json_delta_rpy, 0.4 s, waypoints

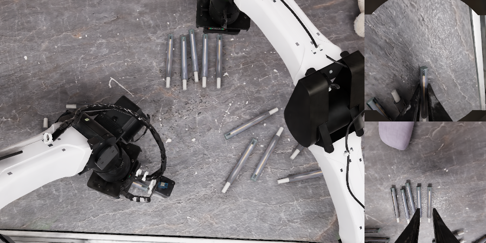R 480 -72 84, 20 2 -98, -6 -100 -3, 24. L 174 118 15, -9 -17 -98, -92 40 2, 13. Camera 6 13 838, 33 -1 -94, -2 -100 0

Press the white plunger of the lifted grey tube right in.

{"right": {"position": {"x": -49.3, "y": -28.6, "z": 12.2}, "rotation": {"roll": 0.2, "pitch": -1.5, "yaw": -5.2}, "grip": 0.23}, "left": {"position": {"x": 20.6, "y": -4.5, "z": 63.3}, "rotation": {"roll": 3.0, "pitch": 0.6, "yaw": 17.3}, "grip": 0.00}}
